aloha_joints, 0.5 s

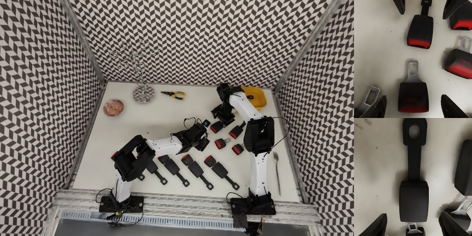R joints 14 130 114 -75 -4 65, 424 -188 61, -4 6 -100, -78 -62 0, 72. L joints -52 112 68 -3 -7 -7, 327 -76 57, 51 -45 -73, -67 -75 0, 69. Camera -117 49 971, 53 0 -85, 1 -100 0
[-0.908, 1.947, 1.192, -0.061, -0.123, -0.121, 0.73, 0.246, 2.276, 1.993, -1.300, -0.065, 1.138, 0.76]

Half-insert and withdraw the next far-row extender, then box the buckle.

[-0.907, 1.999, 1.152, 0.029, -0.123, -0.120, 0.69, 0.247, 2.294, 1.910, -1.209, -0.077, 1.161, 0.75]
